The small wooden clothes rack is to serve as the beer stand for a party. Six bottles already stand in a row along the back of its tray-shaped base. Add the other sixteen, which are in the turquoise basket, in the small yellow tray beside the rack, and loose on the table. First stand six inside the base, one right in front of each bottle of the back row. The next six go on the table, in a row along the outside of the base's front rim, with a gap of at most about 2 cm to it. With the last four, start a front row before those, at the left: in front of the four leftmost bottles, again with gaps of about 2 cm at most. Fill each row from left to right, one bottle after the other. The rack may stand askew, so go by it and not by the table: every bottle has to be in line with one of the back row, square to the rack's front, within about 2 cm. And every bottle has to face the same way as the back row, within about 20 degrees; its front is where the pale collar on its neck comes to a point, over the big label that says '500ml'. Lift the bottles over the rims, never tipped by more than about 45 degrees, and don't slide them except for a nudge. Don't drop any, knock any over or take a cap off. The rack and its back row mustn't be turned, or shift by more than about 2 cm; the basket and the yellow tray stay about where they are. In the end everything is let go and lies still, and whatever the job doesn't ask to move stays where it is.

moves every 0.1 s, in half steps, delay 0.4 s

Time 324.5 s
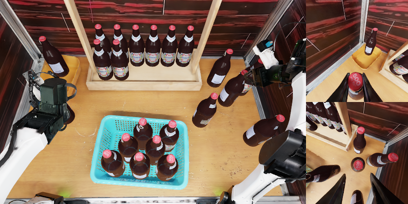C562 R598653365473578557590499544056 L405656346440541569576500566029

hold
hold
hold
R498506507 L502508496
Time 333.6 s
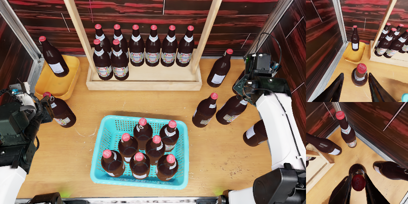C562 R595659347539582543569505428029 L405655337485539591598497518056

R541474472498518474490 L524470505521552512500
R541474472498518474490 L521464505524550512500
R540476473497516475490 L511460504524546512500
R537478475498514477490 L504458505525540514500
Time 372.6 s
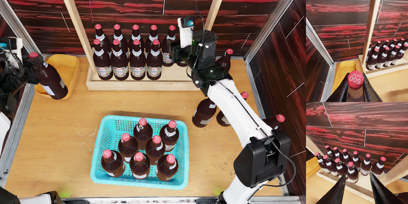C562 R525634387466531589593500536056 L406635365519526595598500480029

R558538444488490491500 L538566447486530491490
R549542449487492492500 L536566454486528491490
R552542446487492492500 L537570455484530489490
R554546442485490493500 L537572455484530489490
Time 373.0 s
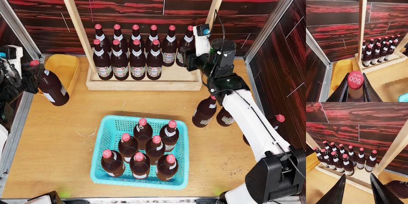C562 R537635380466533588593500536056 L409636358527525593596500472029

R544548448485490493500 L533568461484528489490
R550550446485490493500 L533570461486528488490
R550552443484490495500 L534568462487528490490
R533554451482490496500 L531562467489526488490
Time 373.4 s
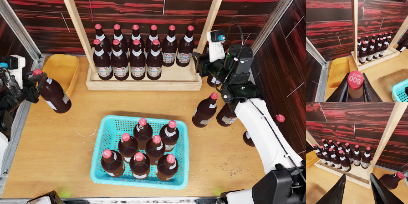C562 R547636374466533588593498537056 L411640352535526590593499464029

R539552449482490496500 L529558469490526490490
R542552446482490496500 L527554470493526490490
R551560438479490495500 L527554470496526491490
R557560436480490497500 L527554470496524491490
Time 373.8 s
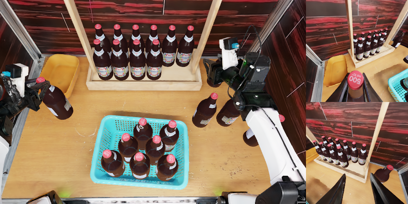C562 R557637368466533588593497537056 L413645347541527587591499458029

R548558437480488497500 L526552471496524491490
R541560437479486498500 L525546474497524492490
R535560439480486500500 L524540475497522492490
R530562440478486501500 L523538478496520495490
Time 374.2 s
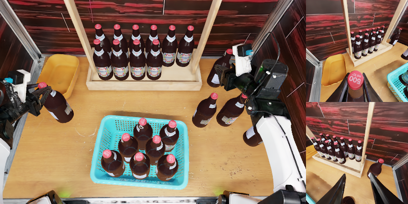C562 R566638363466534588593496537056 L413648345544527586589500454029

R527562443480488503500 L525538479495520494490
R524558445481488504500 L525538479494520492490
R520558446481488504500 L523538481493518490490
R516556448481488504500 L523538481490516487490
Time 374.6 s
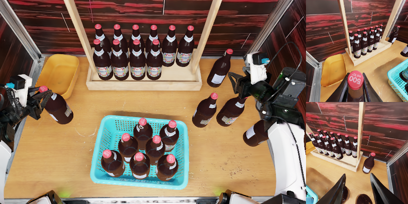C562 R577639357467535588593494537056 L413651343546526585587503452029

R513556450482488506500 L524538482489516488490
R510556453482488506500 L524538482488516487490
R507556455483488507500 L523534483489516488490
R501554457482488509500 L518528487489512488490
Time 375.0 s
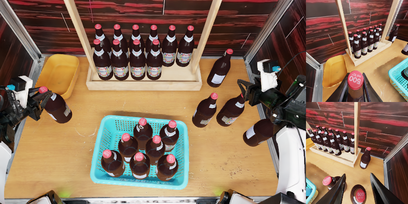C562 R586643351467538587592493538056 L413651343547524585586508450029

R494552465483490510500 L513524490490510490490
R491552467483490510500 L506520495491506492490
R490552470484490512500 L503516498494502495490
R491552472482492513500 L502510499495500496490
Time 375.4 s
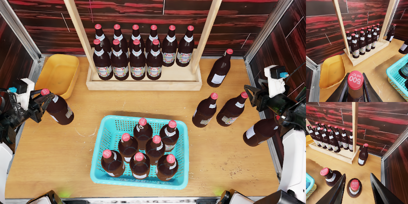C562 R591644347467539586592491539056 L415653342550524583585507448029

R493552470482492513500 L500504500
R491552472481492514500
R490552473481494514500
R488552477481494514500
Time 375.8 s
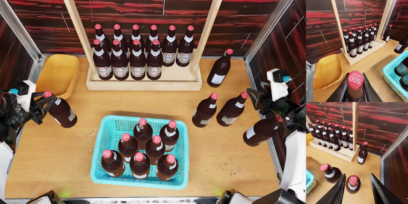C562 R593646345466539586591490540056 L416655340554525580583502444029

R488552477481494514500
R488550477481494514500
R486550478482494516500
R483548480482494516500
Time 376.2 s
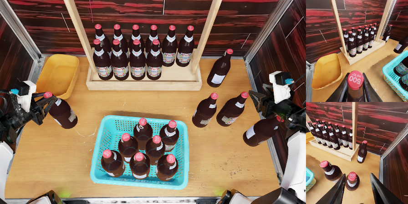C562 R595646343466539585591490541056 L416656340554525580583501444029

R481546481482494516500
R483546483482494516500
R483546483482494516500
R485542483483496515500
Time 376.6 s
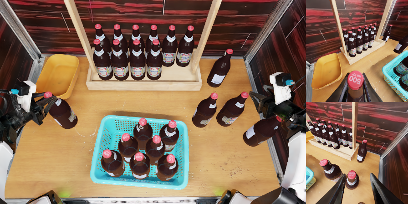C562 R595647343466540585591489541056 L416656340554525580583501444029

R488530487487498510500
R493514490492498506500
R495504494
hold
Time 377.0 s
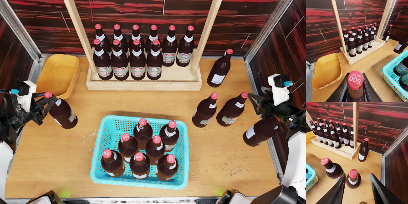C562 R595650342463542583590493543056 L416656340554525580583501444029

hold
R501496502
R502494503
R502494503
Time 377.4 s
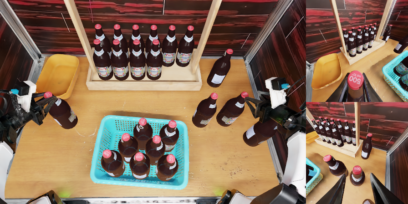C562 R593653340461544581590499544056 L416656340554525580583501444029

R502494503
R502494503
R502494503
R502494503
R502494503
R501496502
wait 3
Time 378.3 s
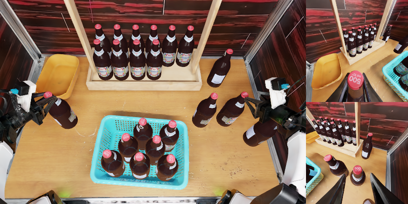C562 R593653340461544580590499544056 L416656340554525580583501444029

R498504504 L492504506
R496508508 L482508513
R492518513 L473512520
R490530517 L467510522
R487544520 L476512515505502504490
R488552521495504504500 L487514510508504504490
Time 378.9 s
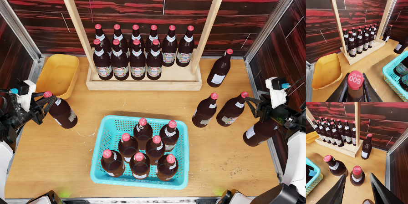C562 R593653341461544581590498544056 L416656341554526580583500444029

R492550523497504502500 L500516503508506504490
R492546523497506502500 L504520499508506504490
R495538521 L506524495507506502490
R496534518497506500500 L507528492506506501490
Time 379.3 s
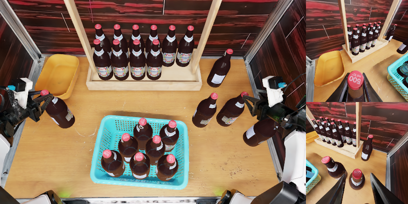C562 R592655343460543581589497545056 L411660345552528581584497446029

R498530514497506500493 L509532488503506500490
R498528511496504501493 L509534488
R499526506496504501482 L509528488
R500522503496504501485 L509522488
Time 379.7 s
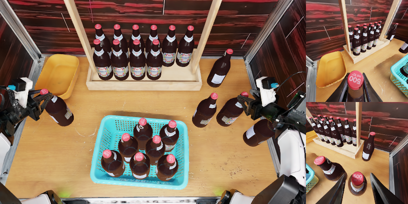C562 R590660346460542581589498545056 L410660346552526581584500446029

R499520498496504501492 L509518488
R499520498496504501500 L509518488
R500518497496504501500 L508518487
R500518497494504502500 L509520486
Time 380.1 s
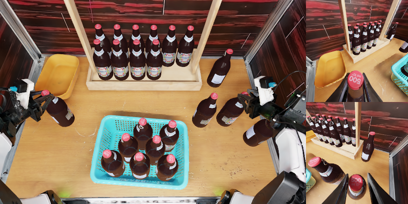C562 R590661348460542582589497545040 L410662346552526581584500446029

R500516497496504501485 L509516488
R502512499496504501485 L507510492
R502508499497504500492 L504508495
R503508498497502500493 L502508496
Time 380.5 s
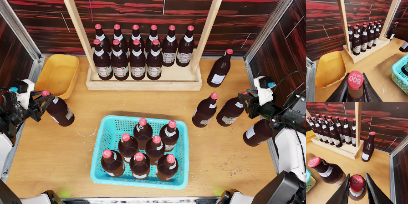C562 R590662348460542582589497545036 L410663346553526581584501445029

R500508497497502500493 L500508497
R500508497497502500493 L500508497
R501492502503500498472 L500508497
R502478506509498496490 L500508497
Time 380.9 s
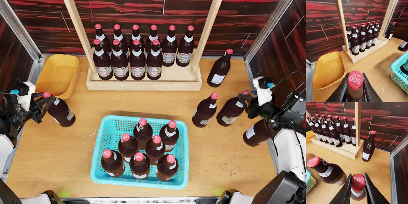C562 R590662348460542582589498545029 L411664345554525580583502444029

R500472507511498494490 L500508497
R500472507511498494490 L500508497
R500472507511498494490 L499508498
R500472507511498494490 L499508498
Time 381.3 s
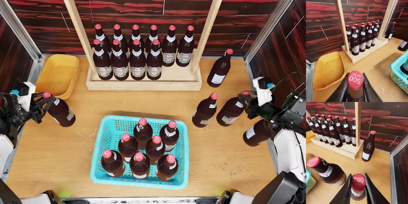C562 R589662348460542582590498544029 L411664345555524580582502443029

R500472507511498494490 L499508498
R502474506511498494490 L499508498
R502474506511498494490 L499506498
R502474506511498494490 L499506498
R502474506511498494490 L499508498
R502476506509498496490 L499506498
R502476506509498496490 L499506498
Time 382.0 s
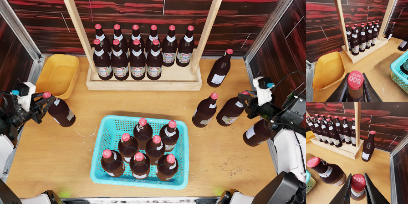C562 R590662348461542582590498544029 L411664345555524580582502443029

R502476506509498496490 L499506498
R502476506509498496490 L498506501
R502468506506500495490 L498506501
R501460504505502496490 L498506501
R500456503503502498490 L498506501
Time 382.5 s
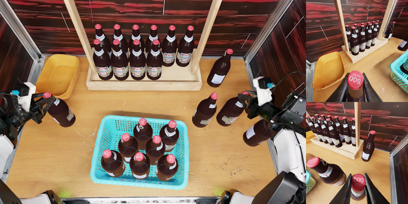C562 R590662348461542582590498544029 L411664345555524580582502443029

R494452502503500500490 L498506501
R485450503504498502490 L498506501
R479448508504498505490 L498506501
R474444512506496505490 L498506501
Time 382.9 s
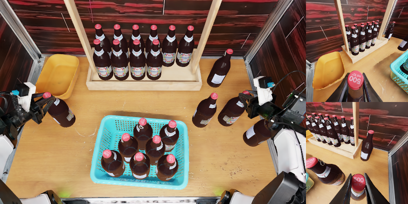C562 R591662349463543582591497542029 L411664345555525580582502443029

R476444511506496505490 L498506501
R480448507509496506490 L498506501
R486450505511496504490 L497506500
R487454502511496504490 L498506501
